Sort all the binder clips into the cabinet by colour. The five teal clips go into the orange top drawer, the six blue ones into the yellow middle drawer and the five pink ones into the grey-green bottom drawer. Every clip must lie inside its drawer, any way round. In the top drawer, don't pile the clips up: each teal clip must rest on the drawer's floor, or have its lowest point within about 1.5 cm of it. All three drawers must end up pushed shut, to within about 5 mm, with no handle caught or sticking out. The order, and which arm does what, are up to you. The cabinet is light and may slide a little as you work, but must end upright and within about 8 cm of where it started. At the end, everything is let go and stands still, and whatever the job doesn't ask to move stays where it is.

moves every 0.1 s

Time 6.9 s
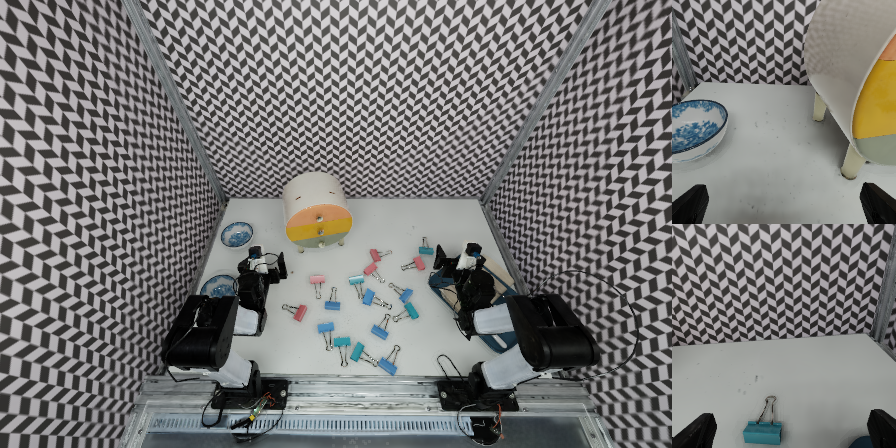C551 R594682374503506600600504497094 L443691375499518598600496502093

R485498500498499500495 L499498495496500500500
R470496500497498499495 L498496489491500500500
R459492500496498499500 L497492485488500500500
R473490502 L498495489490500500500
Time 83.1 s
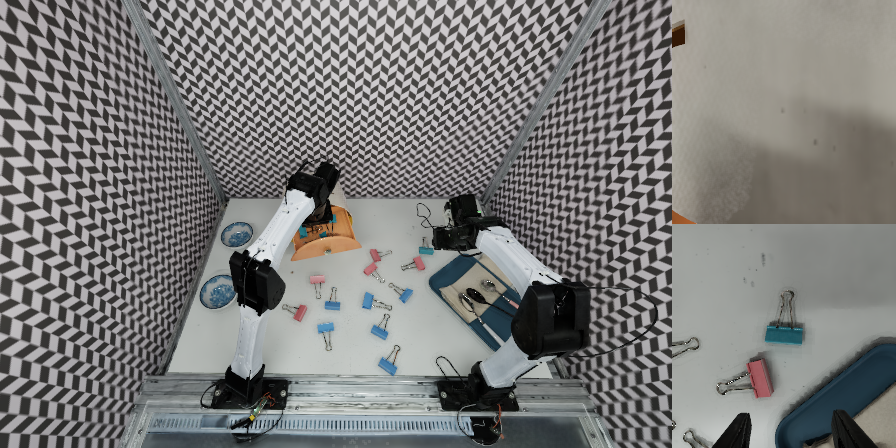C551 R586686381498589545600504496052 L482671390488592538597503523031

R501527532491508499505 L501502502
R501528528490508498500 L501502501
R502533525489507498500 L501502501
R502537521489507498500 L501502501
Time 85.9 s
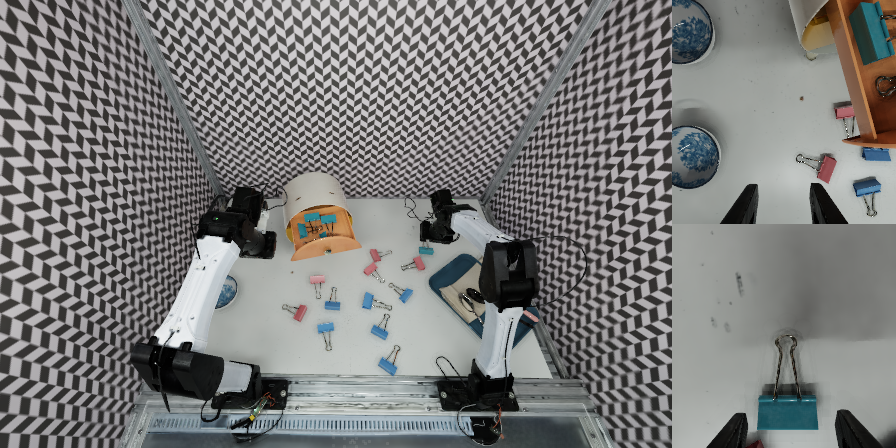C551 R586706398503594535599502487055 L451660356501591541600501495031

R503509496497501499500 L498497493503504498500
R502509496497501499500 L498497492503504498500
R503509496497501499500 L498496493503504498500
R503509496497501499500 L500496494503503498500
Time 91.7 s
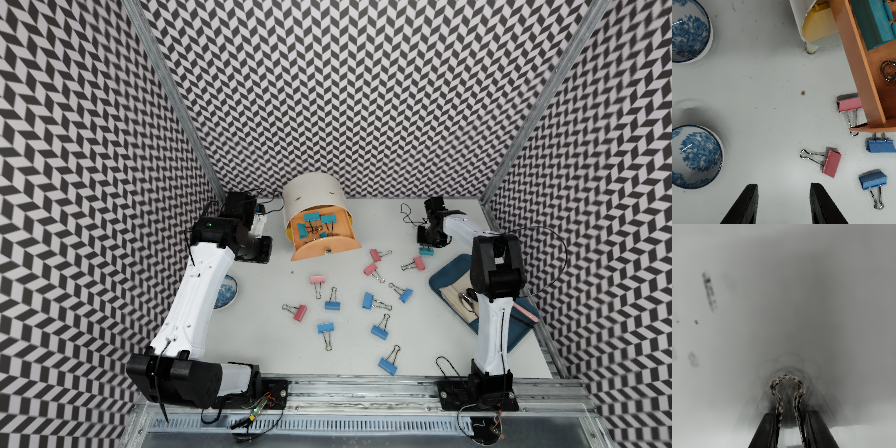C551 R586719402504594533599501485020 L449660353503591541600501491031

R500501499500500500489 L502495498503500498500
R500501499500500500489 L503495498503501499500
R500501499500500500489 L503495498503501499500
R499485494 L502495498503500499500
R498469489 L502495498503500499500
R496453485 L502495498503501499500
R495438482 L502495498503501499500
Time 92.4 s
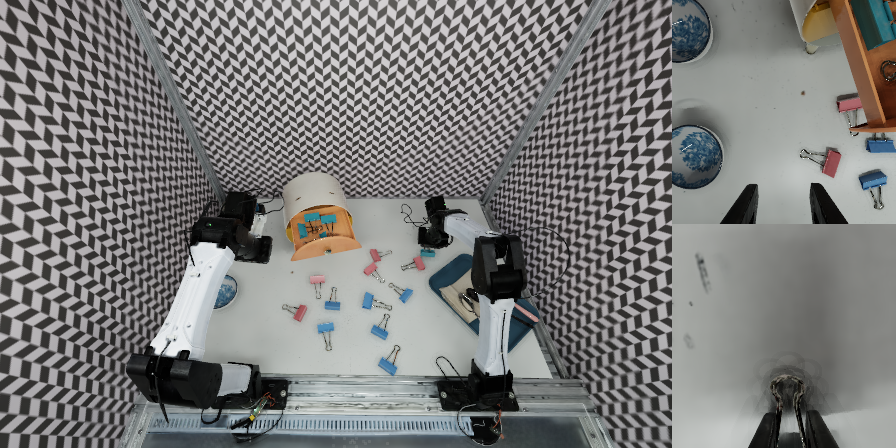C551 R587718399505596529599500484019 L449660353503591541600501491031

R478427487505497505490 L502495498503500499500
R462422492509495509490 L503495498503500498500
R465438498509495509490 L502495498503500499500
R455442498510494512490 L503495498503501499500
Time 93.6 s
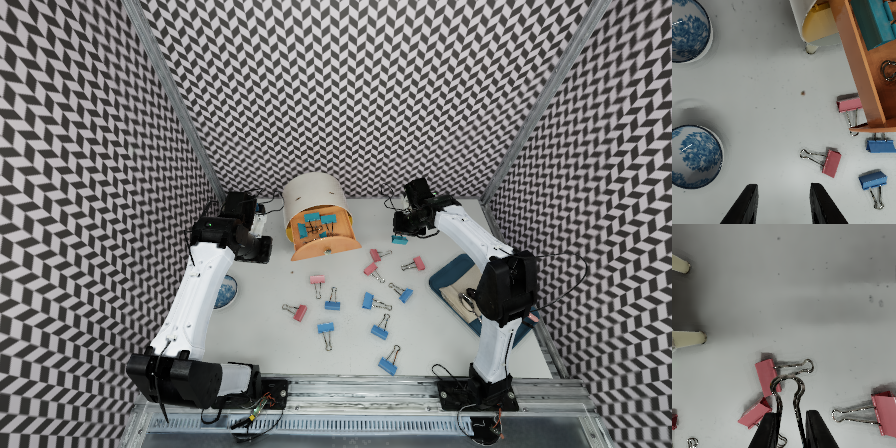C551 R552685392476589539597525501019 L449660353503591541600501491031

R446431501516493518490 L503495498503500499500
R458439502514495516490 L502495498503500499500
R450433500515494517490 L502495498503501499500
R444429497516493518490 L502495498503501499500
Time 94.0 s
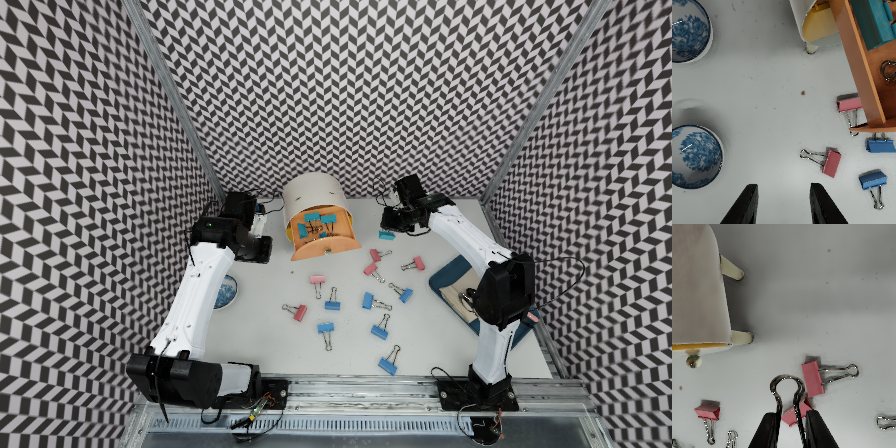C551 R538676391465583544593535507019 L449660353503591541600501491031

R455436498514494515490 L503495498503501499500
R456439497513494514490 L502495498503500499500
R461443496511496512490 L502495498503500499500
R457443495511496512490 L503495498503500498500
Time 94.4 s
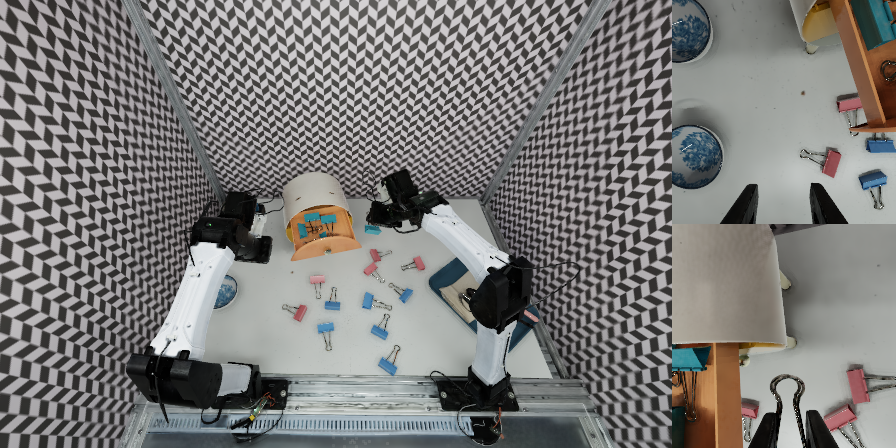C551 R525666390456576548589543514019 L449660353503591541600501491031

R465453496509496510490 L502495498503501499500
R463465492505496507490 L502495498503501499500
R465475493501498504490 L503495498503501499500
R464478492500498503490 L503495498503500499500
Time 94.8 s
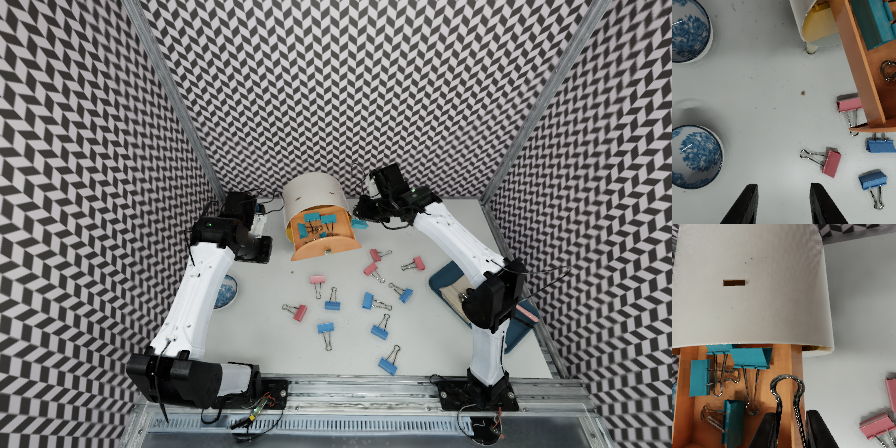C551 R514657388450572549586547519019 L449660353503591541600501491031

R466481489 L502495498503500499500
R480484491500499501490 L502495498503501499500
R486488496 L502495498503501499500
R489491500501501501490 L503495498503501499500
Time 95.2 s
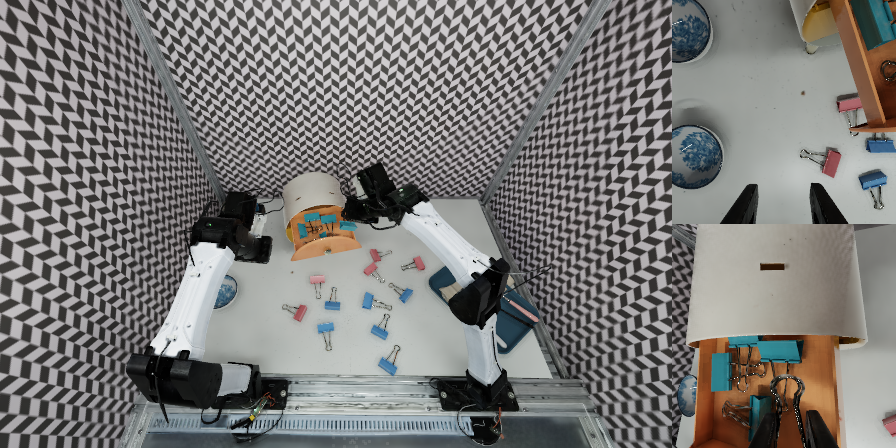C551 R506657386450573546586547519019 L449660353503591541600501491031

R488494500 L503495498503500499500
R486493499 L502495498503500499500
R487491499502499502490 L502495498503500499500
R487488500503499503490 L502495498503501499500
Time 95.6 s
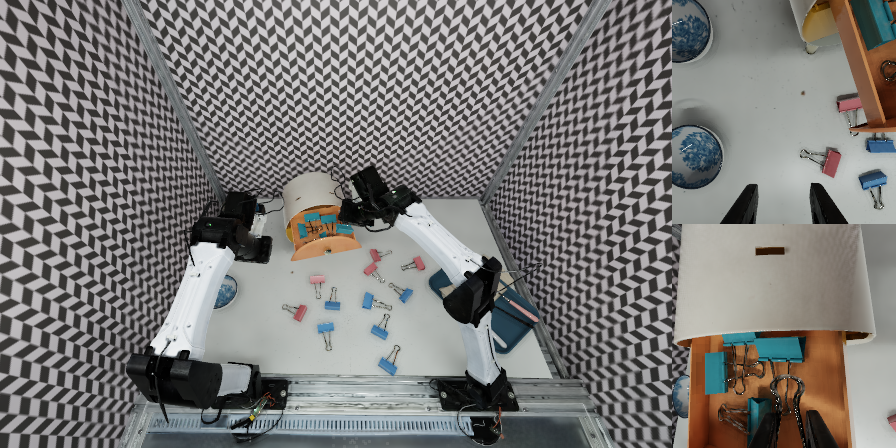C551 R504660385451575545587546518019 L449660353503591541600501491031

R487487501503499503490 L502495498503501499500
R488489500503499503490 L503495498503501499500
R489488500503499503490 L503495498503500499500
R492487500503499503490 L502495498503500499500
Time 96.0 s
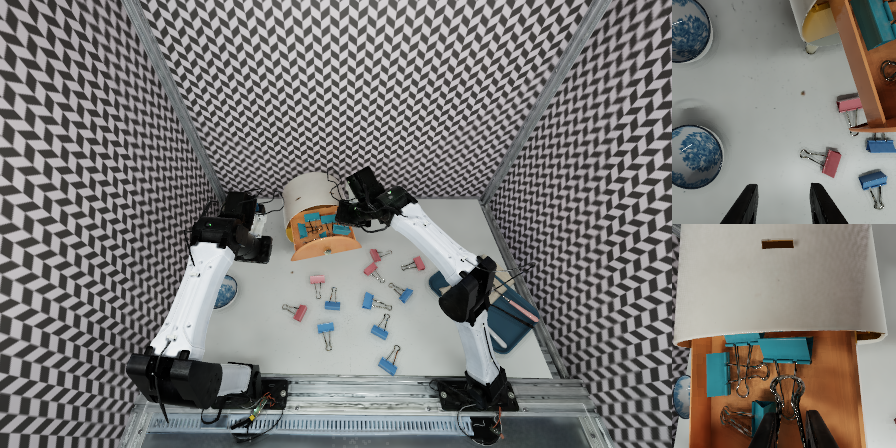C551 R502661385451576544587546517019 L449660353503591541600501491031

R493485501504499503490 L502495498503500499500
R494483501504499503490 L503495498503501499500
R494483501504499503490 L503495498503501499500
R494483501504499503490 L502495498503501499500
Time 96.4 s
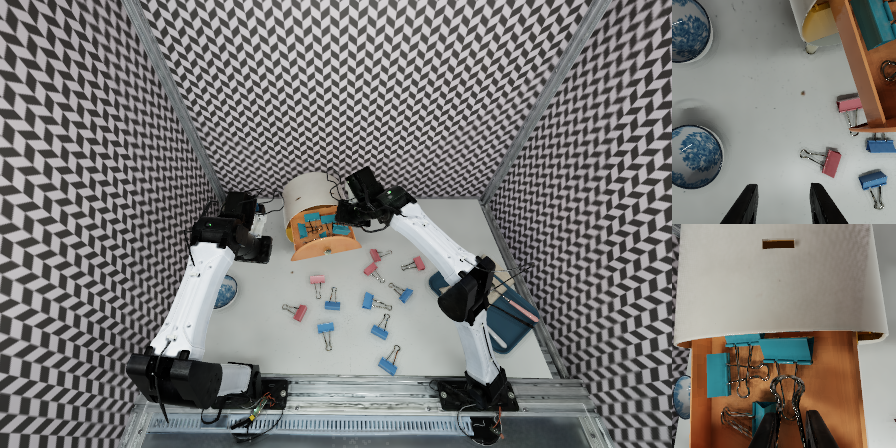C551 R502661385452576544587546517019 L449660353503591541600501491031

R495485501504499503490 L502495498503500499500
R495486501504499503490 L502495498503500499500
R494486500504499503490 L502495498503500499500
R494486500504499503490 L502495498503501499500
R494486500504499503490 L503495498503501499500
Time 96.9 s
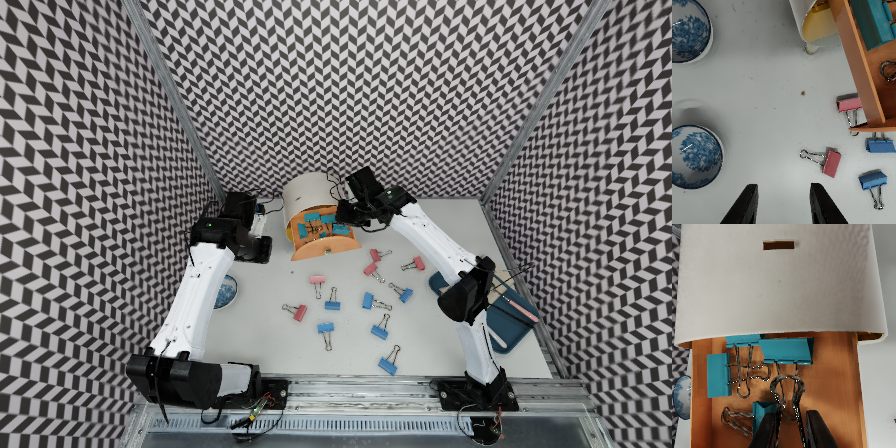C551 R502661385452576544587546517019 L449660353503591541600501491031

R494486501504499503490 L503495499503501499500
R495486501504499503490 L503497499
R495486501504499503490 L502498499
R495486501504499503490 L502498499
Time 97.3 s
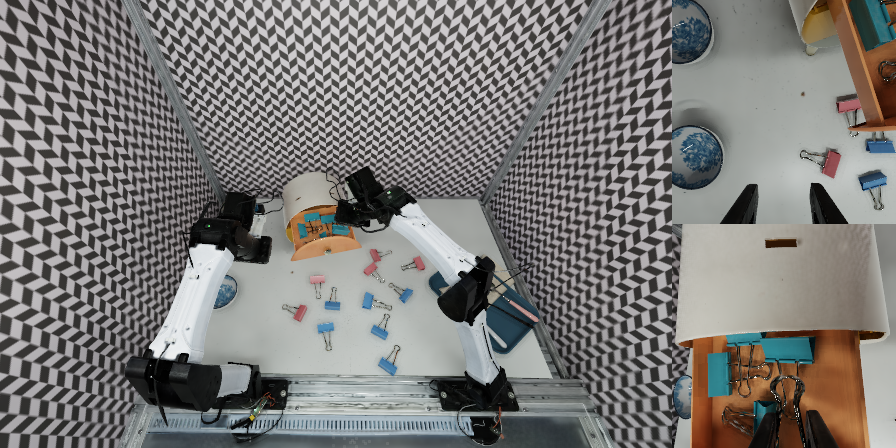C551 R501661385452576544587546517019 L449660353503591542600501491031

R496486501504499503490 L503497499
R496486501504499503490 L503497499
R496486501504499503490 L503497499
R496486502504499503490 L502497499
R496486502504499503490 L502497499
R496486501503499503490 L503497499
R496486501503499503490 L503497499
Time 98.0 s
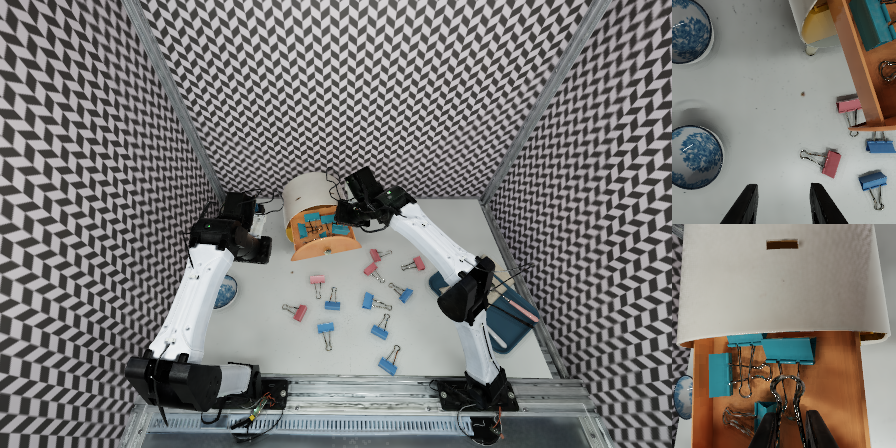C551 R501660385451575544587546517019 L449660353503591542600501491031

R496487501503499503490 L503497499
R496488501503499503490 L502497499
R497489501503499502490 L502497499
R496489500503499502490 L502497500
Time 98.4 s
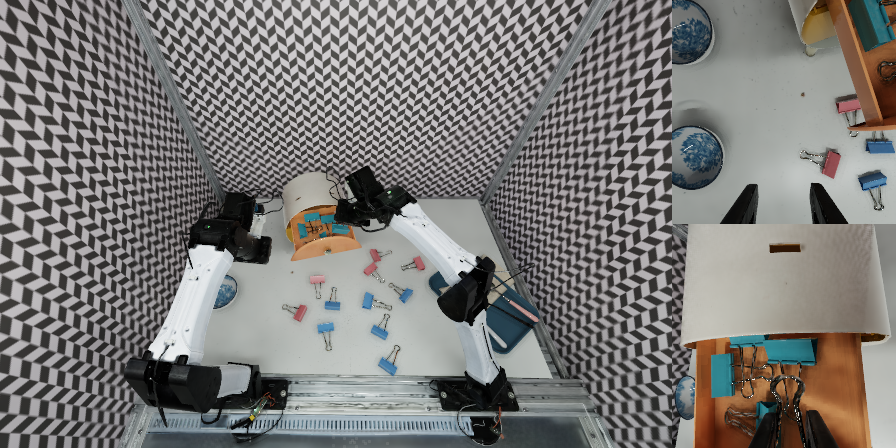C551 R501660385451575545587546518019 L449659353503590542600501491031

R497489501503499502490 L503498500
R497489501503499502490 L502499500
R497489501503499502490 L502499500
R497489501503499503490 L502499500
R498499502504500504490 L503499500
R500510502505502505490 L502499500
R503512500505501504490 L502498500
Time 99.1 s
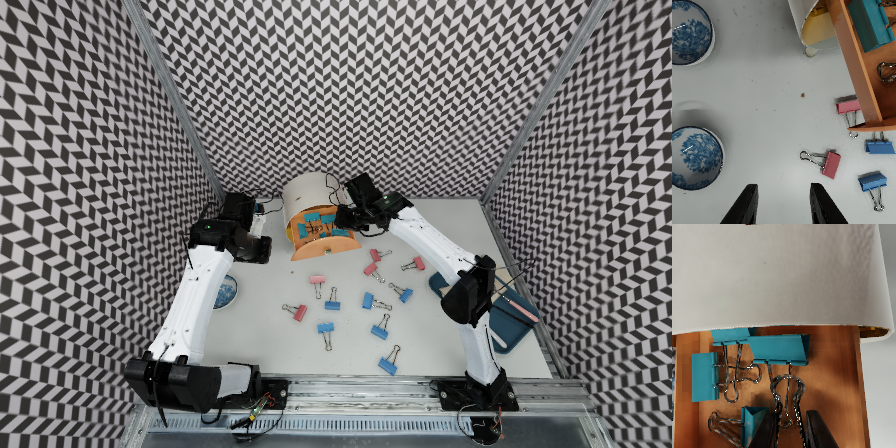C551 R501668384452577543588545516019 L449659353503590543600501491031

R503496501507501506490 L502499499
R500478504509501507514 L502499499
R500479503507500506514 L502499499
R501483502504500504511 L502498500
